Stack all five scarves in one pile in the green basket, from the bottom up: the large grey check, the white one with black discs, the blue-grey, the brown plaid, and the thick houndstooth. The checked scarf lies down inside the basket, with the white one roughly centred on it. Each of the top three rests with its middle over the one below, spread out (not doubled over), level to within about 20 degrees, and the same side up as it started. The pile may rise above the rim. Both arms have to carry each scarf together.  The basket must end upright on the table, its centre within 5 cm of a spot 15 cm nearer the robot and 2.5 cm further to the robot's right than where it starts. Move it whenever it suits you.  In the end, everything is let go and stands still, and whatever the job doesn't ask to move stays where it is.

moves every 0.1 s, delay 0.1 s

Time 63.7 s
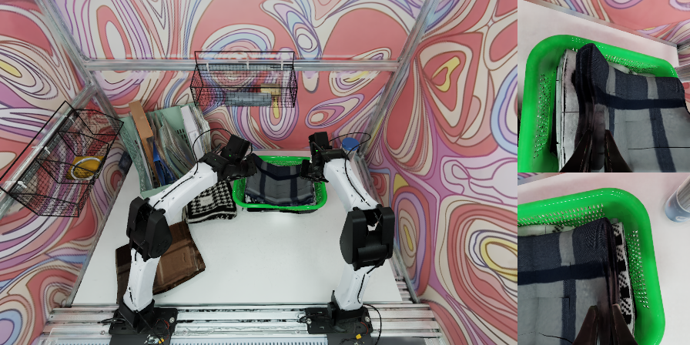C551 R549684398498589546598511483009 L493679402534576555592461497009

R517505518512503492492 L501528517508499505492
R518511515510504492492 L500531515507499506492
R519509514510503492492 L500528514506499505492
R520504515510503493492 L499528514506498505492
R519502514509503493492 L499527512504498504492
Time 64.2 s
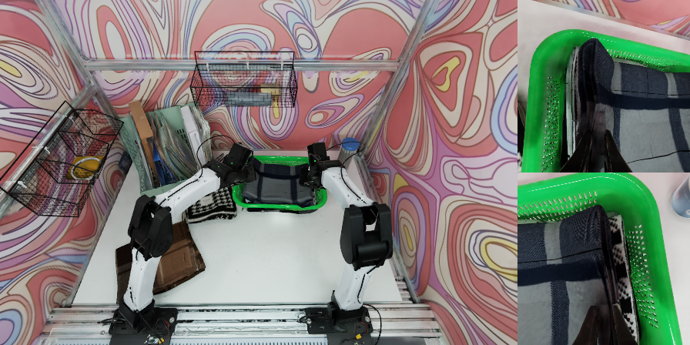C551 R550693399499587548598511483009 L491687404530575559594467494009

R517499514509503493492 L499527510503498504492
R515497514509503493492 L499526509502498503492
R515498513508503494492 L499527507501498503492
R515498512507503494492 L499528506500498503492
R515499512507504494492 L499529506500498503492
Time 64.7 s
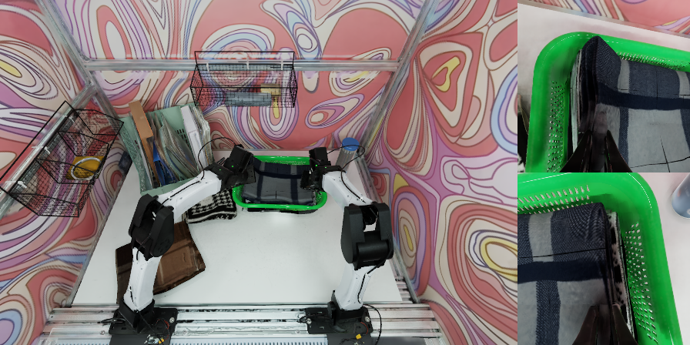C551 R552696399499586550598511483009 L490689406527574561595471493009

R515501511506504494492 L498531505499498503492
R515500510506504494492 L499529504499498502492
R514498510505504494492 L500525503
R514497509505504494492 L501523503
R514497509505504494492 L501521503
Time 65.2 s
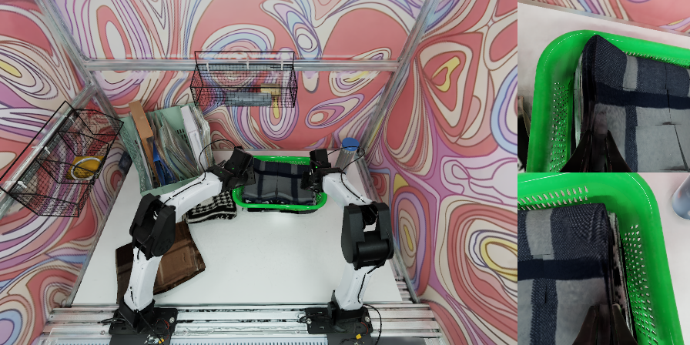C551 R552697400499586552598511484009 L489692406526574562596472494009

R514497509505504494492 L501521502
R514496509505504494492 L502521502
R513496508504504494492 L502519502
R512497507503504495492 L502512501
R510498505502503496492 L502504500
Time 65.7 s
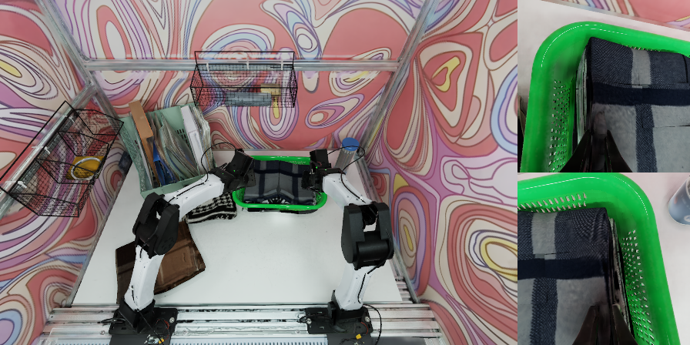C551 R553697401501584554598510483009 L490697408524574562596474494009

R508499503501502497492 L500501497
R507499502501502497492 L499501497
R507499501501502498492 L499502497
R506499501 L499501497
R505499501 L499501497
